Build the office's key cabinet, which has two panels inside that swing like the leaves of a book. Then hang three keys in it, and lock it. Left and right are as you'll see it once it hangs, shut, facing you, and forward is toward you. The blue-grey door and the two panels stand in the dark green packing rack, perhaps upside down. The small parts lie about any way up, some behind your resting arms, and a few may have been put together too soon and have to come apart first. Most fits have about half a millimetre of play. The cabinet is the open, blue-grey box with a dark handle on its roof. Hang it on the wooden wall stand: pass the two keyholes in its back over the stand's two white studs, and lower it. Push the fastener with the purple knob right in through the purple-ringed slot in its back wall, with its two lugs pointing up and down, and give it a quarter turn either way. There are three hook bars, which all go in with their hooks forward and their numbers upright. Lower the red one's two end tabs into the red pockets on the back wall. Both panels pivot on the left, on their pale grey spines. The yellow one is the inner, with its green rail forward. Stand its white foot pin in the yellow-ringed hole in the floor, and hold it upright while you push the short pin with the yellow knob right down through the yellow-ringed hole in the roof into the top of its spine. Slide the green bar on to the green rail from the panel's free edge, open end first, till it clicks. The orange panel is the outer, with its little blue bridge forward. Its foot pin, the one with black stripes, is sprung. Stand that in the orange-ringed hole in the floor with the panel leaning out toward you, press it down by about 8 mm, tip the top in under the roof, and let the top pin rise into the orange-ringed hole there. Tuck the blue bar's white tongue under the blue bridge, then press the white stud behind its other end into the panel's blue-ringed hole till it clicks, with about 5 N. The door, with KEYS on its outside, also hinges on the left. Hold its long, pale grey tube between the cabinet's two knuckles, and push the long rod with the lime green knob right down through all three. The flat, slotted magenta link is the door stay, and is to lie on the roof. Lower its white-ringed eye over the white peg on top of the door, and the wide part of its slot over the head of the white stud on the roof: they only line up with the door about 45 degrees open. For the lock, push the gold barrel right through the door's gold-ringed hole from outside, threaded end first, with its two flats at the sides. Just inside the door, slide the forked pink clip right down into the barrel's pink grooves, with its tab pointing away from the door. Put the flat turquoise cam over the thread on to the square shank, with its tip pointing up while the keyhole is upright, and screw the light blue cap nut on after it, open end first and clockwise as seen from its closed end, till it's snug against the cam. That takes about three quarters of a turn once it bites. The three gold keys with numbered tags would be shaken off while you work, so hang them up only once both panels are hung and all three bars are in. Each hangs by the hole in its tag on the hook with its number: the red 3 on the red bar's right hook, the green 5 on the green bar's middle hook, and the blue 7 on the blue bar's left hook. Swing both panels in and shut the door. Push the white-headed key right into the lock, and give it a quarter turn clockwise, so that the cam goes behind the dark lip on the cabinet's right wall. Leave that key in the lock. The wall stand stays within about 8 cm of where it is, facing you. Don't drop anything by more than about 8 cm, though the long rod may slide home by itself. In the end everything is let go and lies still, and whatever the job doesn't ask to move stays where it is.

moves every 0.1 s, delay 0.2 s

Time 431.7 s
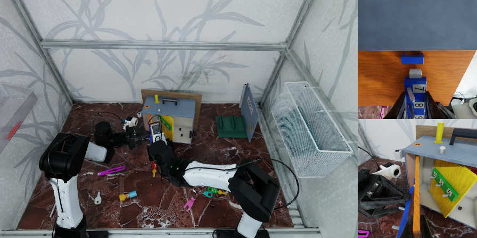C550 R483678373469532590595501532006 L475685382599500517500400500025

L501506502
L501506502
L501506502
L501506502
L500506502
L500505501
L500502501
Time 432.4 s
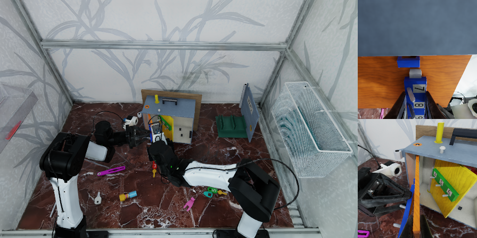C550 R483678373469532590595501532006 L475686383599500516500400500025

hold
hold
hold
hold
L499501503
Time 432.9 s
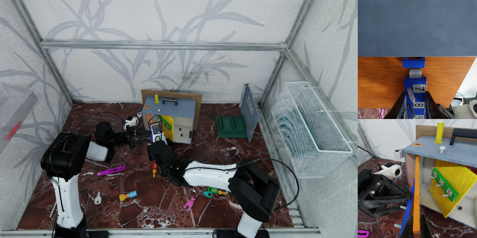C550 R483678373469532590595501532006 L475686383599500517499400501025

L497501505500498500490
L497500507
L496500508
L497500510
L500500500
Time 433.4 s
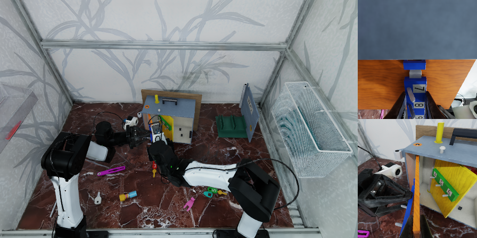C550 R483678373469532590595501532006 L475686384599500517499400500025

L500500500
hold
hold
L498500499
L498500498
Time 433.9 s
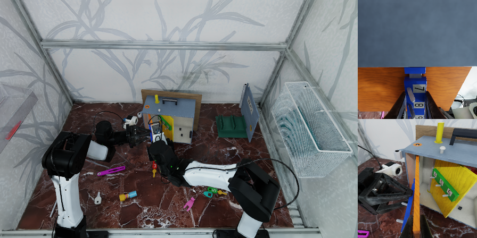C550 R483678373469532590595501532006 L475687385598499518499400500025

L497502500499500500490
L496504501497500500490
L496504501497500500490
L496504502
L496504503498499500490
L496503504
L496503504
L496502505
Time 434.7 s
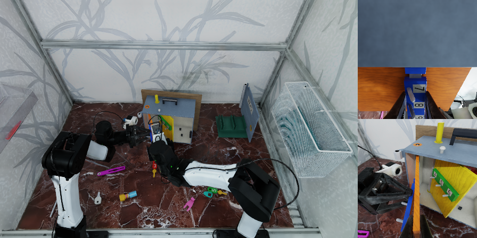C550 R483678373469532590595501532006 L475687385598499518499400501025

L496502506500500500490
L496502506
L496502505
L496502504
L496502504
L496502503
L497502503
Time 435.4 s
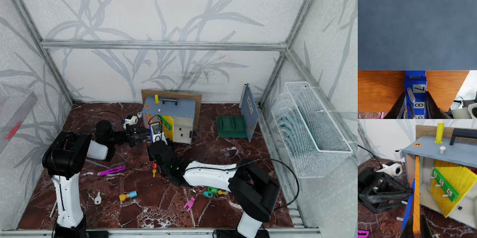C550 R483678373469532590595501532006 L475687386598499518499400501025

L497502502
L497501502
L498501502
L498501502
L498501502
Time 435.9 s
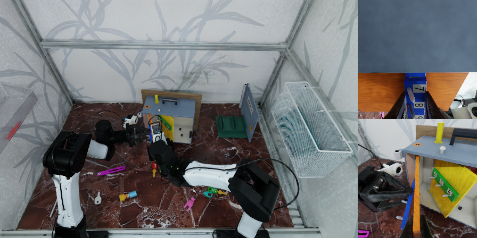C550 R483678373469532590595501532006 L474687386598499517499400501025

L498501502
L498501502
L498501502
L498501502
L499501501
L499501502
L499501501
L499501501
L499501501
L499501501
L501500499500500500490
L503499498500501500490
L504499497
L503499498
L503499498
L503499498
L503499498
L503499498
L503499498
L503499498
L503499498
L503499498
L503499498
L503499498
L503500498
L502499498
L502500498
L502500498
L502500498
L502500497
L502500497
L501500498
L501500498
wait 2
L500500499500499500490
L501500499500497500490
L501500499500495500490
L500500499500494500490
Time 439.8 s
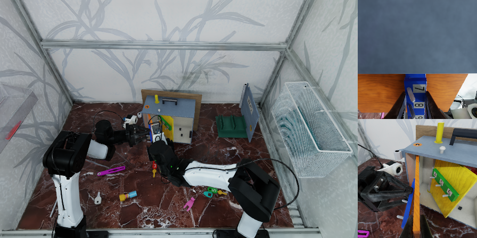C550 R483678373469532590595501532006 L474687386598499519499400501025

L500500499501496500490
hold
hold
hold
R497499499500499501495 L500500500502498500490
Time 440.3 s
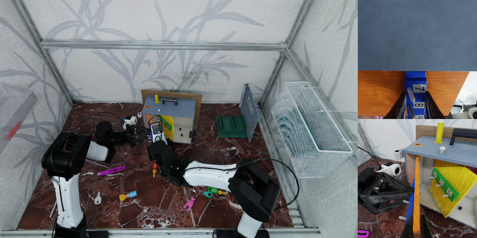C550 R483678373469532590595501532006 L475687386597499524499400502025

R493498497500497502495 L502500500502497500490
R491497496499496503495 L502501500502497500490
R488496495499495504495 L502500501501497500490
R487495494500495504495 L502500501
R484494493500494504495 L502500501501497500490
R482493492500492505495 L503500502501496500490
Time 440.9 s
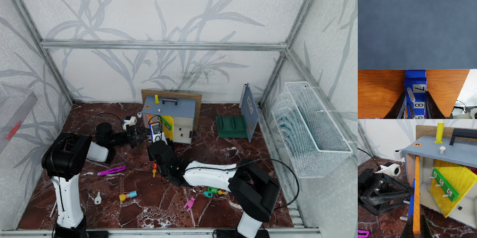C550 R483678373469532590595501532006 L475687386597499526499400500025

R480493491499492506495 L503500502501496500490
R480492491499492506495 L503500502501496501490
R481493491500492506495 L503500502501496501490
R481493491500492506495 L504500502501496500490
R481493491500492506495 L504500502501496500490
